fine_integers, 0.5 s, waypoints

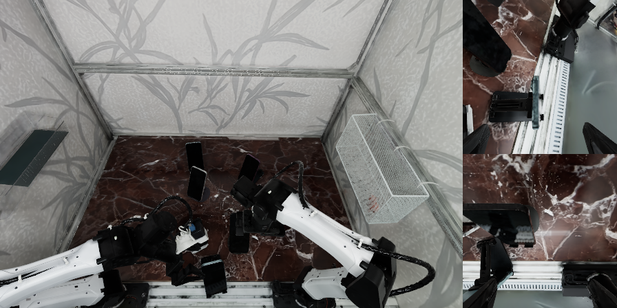R 156 -146 183, 7 1 -100, -2 -100 -2, 94. L 67 33 173, -8 -75 -65, -90 -23 37, 95. Camera -116 -47 886, 64 -2 -77, 0 -100 2
15592,-14645,18288,-31245,348,-1163,9434,6722,3331,17334,19563,-12741,4893,9459

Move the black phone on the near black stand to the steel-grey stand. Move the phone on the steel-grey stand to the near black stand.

15553,-14637,18298,-31327,441,-1095,9480,5999,5504,17375,19769,-13109,4196,9469
